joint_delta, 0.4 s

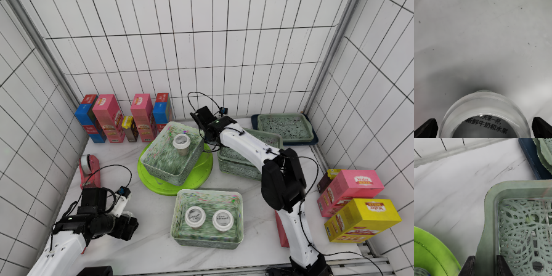R joints 32 127 115 -51 31 44, 492 -95 140, 60 -23 -77, -34 -94 2, 22. L joints -1 51 29 -44 8 19, 198 276 63, 37 -15 -92, -38 -93 0, 91. Camera -94 -15 818, 66 -2 -75, -6 -100 -2

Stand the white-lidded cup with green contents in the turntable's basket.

R500500500500500500478 L499499506493500499472
